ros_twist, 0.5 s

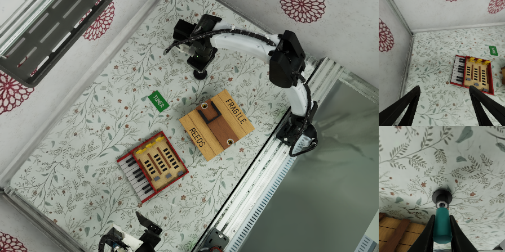R 422 -248 79, 0 0 -100, 0 -100 0, 24. L 270 330 227, 76 -7 -64, -10 -100 -1, 89. Camera 219 106 985, 11 -15 -98, -81 -59 0

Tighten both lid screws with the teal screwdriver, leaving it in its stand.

right_twist: {linear: {x: -0.001, y: 0.001, z: -0.026}, angular: {x: 0.00, y: 0.00, z: 0.00}}
right_gripper: {position: 0.015}
left_twist: {linear: {x: 0.000, y: 0.000, z: 0.000}, angular: {x: 0.00, y: 0.00, z: 0.00}}
left_gripper: {position: 0.089}
